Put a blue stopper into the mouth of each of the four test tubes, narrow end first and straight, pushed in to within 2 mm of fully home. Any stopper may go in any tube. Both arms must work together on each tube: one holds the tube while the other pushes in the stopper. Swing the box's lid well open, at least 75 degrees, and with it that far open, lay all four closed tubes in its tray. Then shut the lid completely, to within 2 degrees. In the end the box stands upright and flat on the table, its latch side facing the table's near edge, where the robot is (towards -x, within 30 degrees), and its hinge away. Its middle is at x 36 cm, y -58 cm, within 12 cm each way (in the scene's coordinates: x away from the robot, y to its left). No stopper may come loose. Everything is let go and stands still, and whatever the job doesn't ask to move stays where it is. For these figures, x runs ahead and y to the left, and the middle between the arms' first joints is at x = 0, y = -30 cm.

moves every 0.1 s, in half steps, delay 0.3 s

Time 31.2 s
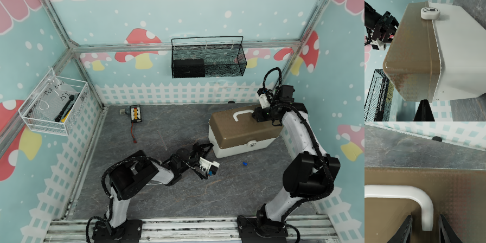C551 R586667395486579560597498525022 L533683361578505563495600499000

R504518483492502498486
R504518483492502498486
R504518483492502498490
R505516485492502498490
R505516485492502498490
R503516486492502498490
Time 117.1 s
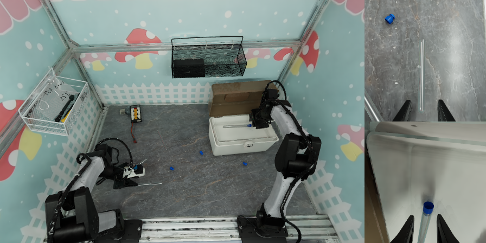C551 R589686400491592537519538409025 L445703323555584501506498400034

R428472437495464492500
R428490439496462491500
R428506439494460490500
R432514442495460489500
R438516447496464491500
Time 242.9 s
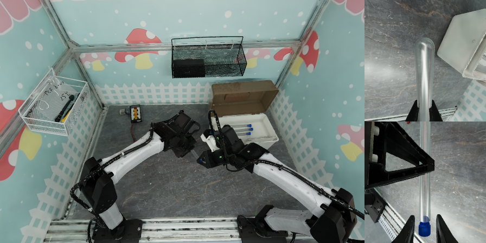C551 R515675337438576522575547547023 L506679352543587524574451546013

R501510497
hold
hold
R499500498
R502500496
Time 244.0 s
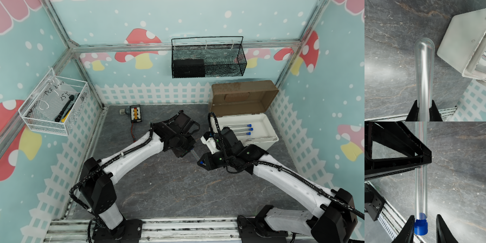C551 R515677335438576520574548547014 L506678352543587525574450545013

R502498503502502499487
R502498503
R502498503
R502498503
hold
hold
hold
R492482522512502507490 L511504476493506500490
R484466541520504513490 L521508455487512499490
R476448558531506518490 L530510436482518497490
R468430575540508525490 L534512416476522496490
R467430574540508525490 L535510418476522496490
R467430574538508523490 L536510420476522496490
R474450555528506518490 L527508442482516497490
R479464542520504513490 L517506460487510499490
R480468539519502511490 L518506462489510498490
R486478526514502507490 L513504475492506498490
R490486518508500505490 L506504487494502499490
R494492509504500502490 L502504492496500500490
R498498504503500501490 L499502498498498501490
R497500502500500500490 L497502499
R502502499499500498490 L493502504499496503490
R504506495496500498490 L494502509
R506508494 L494500509501496502490
R503504498 L498502501
R499500503500500500490 L502502496498500501490
R499498506 L503502493
R499498506 L503502493
R499498506 L501502494
R499498506
R499498506
R498498504
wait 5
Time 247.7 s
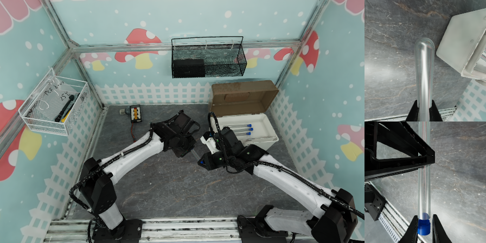C551 R515676335439576520575547547014 L506678352543587525574450546013

hold
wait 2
R499498503503500501514
R499498503503500501510
R499498503503500501507
L503496505
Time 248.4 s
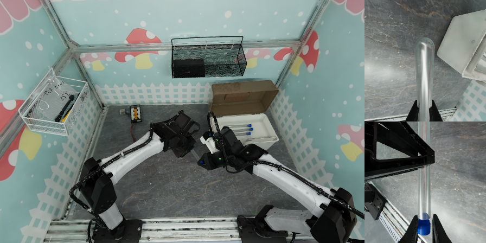C551 R515677335439577519574548547015 L506678352543587525573450546013

R500500496 L504496509
R500500496 L504496509
L505496508
L505496508
R500500496 L506496506
R502502492 L505496504
R504502488 L504498502
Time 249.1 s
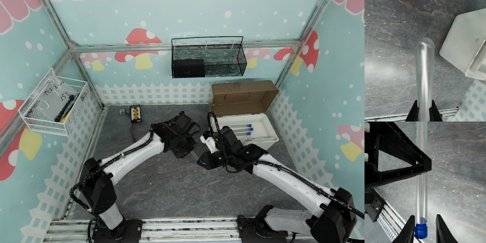C551 R515676336439576521575547547023 L506679351542588524574452546013

R506504484497500499500
R511504481
R510508482
R511512484493500497500
R509516485492500495500
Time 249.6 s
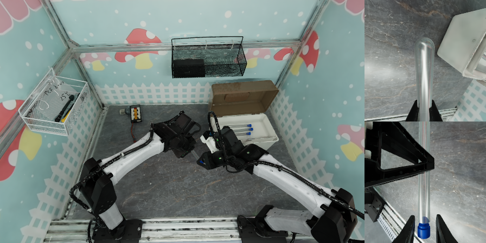C551 R515675336438576522574547548023 L507678352543587525574451546013

R509518485492500495500
R507516486492500495500
R507516486493500497500
R506516487493500497500
R505512490
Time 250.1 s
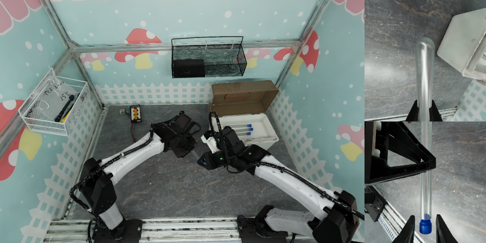C551 R516675335438575522574547548023 L507678352543587525574451546013

R503502493
R500498496
hold
hold
hold
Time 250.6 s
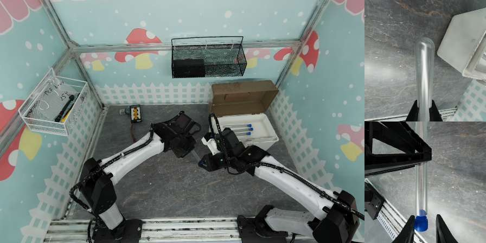C551 R517677334440577521575547547023 L507678352543587525574451546013

R500500496
hold
hold
R500498500500500500477
R500500500500500500477
R500500500500500500486
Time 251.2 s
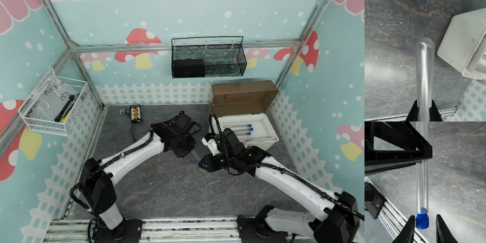C551 R517677333439577520575547546023 L507678352543587525574451546013

R498500501500500500486
R498500501500500500486
hold
hold
R501500502
R501500502
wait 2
R490482521510502505490 L510502479493506497490
R481466541519504511490 L522506457486514497490
R474448559531506518490 L529508438481518496490
R466430577540510525490 L536510420475524495490
R465430575540508525490 L535510421475522495490
R462430574538508523490 L534508423478522495490
R471450554528504518490 L524506449483514496490
R477466538520502513490 L514504467488510496490
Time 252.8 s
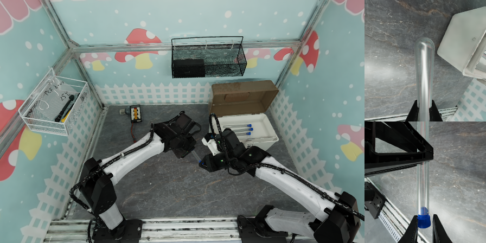C551 R517677333439577520575547546015 L507678351543587525574451545013

R479468537519502511490 L514504470488508496490
R485478524514502507490 L507504481492504498490
R490486518509502503490 L502502492494502499490
R495492510506502501490 L497502499497500499490
R499498506502500499490 L494500506499498498490
R499500503 L495500508
R502504499498500497490 L495500508500496500490
R504506495 L493498514503496501490
R505508492495500496490 L491498515503494501490
R503506498498500497490 L495498510502496499490
R501502502501500497490 L498500504499498498490
R500500504 L499500503
R500500504
R500500504
R500500504
R500500504
R500500504
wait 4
